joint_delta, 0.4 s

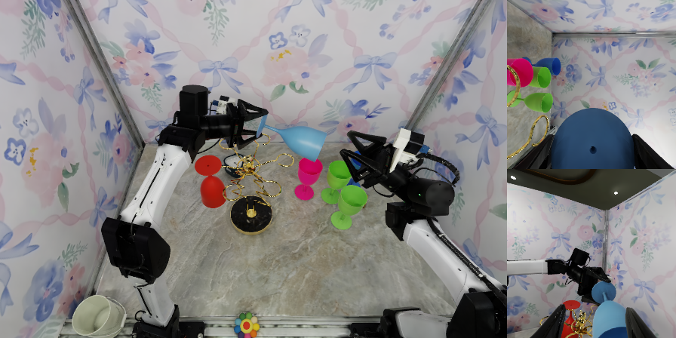R joints 5 73 50 67 -51 35, 310 -146 462, 39 81 43, 90 -44 2, 59. L joints -14 105 111 -25 54 -73, 441 53 407, 32 -93 -20, 6 -19 98, 73. Camera -110 62 902, 62 1 -78, 1 -100 -1

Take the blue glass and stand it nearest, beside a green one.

R503509519486527504501 L515413392606615252490
